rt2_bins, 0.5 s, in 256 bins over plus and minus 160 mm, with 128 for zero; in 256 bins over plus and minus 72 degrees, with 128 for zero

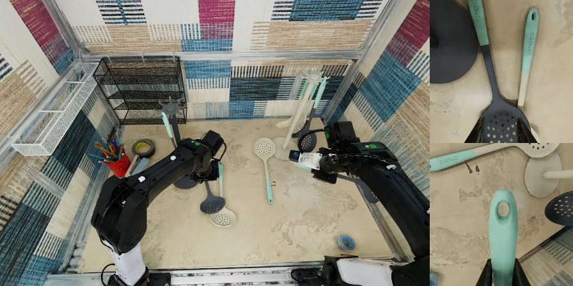R 307 -299 195, 39 -4 -92, 85 -36 38, 18. L 335 82 111, 21 -10 -97, 3 -99 11, 33. Camera -47 57 795, 63 -1 -78, -3 -100 -1

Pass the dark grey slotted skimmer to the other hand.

0 163 128 187 163 107 85 255 139 121 114 131 130 135 167
